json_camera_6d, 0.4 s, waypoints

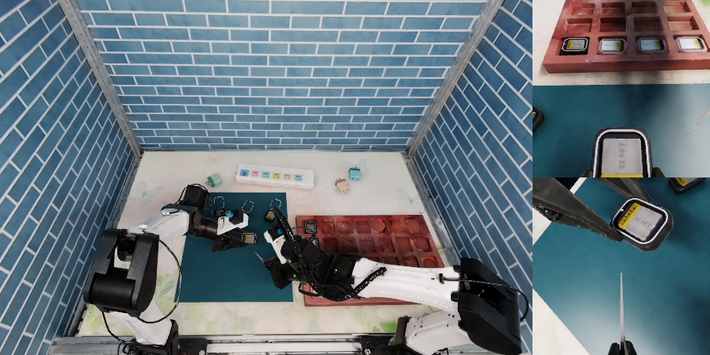R 8 241 790, -63 12 77, 72 -27 63, 3. L -69 182 855, 85 33 42, 2 77 -64, 36. Camera 881, 2 -64 -77
{"right": {"position": [0.008, 0.241, 0.790], "rotation": [-0.287, -0.954, -0.081, 0.724, -0.272, 0.634], "gripper": 0.003}, "left": {"position": [-0.069, 0.182, 0.855], "rotation": [0.528, -0.547, -0.649, 0.016, 0.771, -0.637], "gripper": 0.036}}

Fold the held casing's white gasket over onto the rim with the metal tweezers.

{"right": {"position": [0.018, 0.274, 0.835], "rotation": [-0.447, -0.845, -0.293, 0.709, -0.534, 0.461], "gripper": 0.000}, "left": {"position": [-0.069, 0.182, 0.855], "rotation": [0.528, -0.548, -0.649, 0.016, 0.770, -0.637], "gripper": 0.029}}
